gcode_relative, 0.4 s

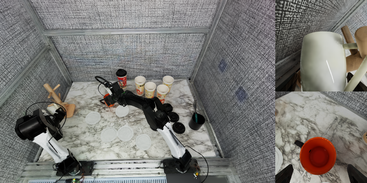R 455 138 112, 54 52 -66, 70 -71 1, 93. L 352 527 67, 90 33 -29, 44 -68 59, 87. Camera -170 -67 874, 66 0 -75, -2 -100 -2

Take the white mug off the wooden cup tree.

T1 G91 G1 X0.0 Y0.0 Z0.0 A0.0 B0.0 C0.0 S93.2
T2 G91 G1 X0.7 Y0.0 Z-0.1 A0.1 B-0.2 C0.0 S86.8
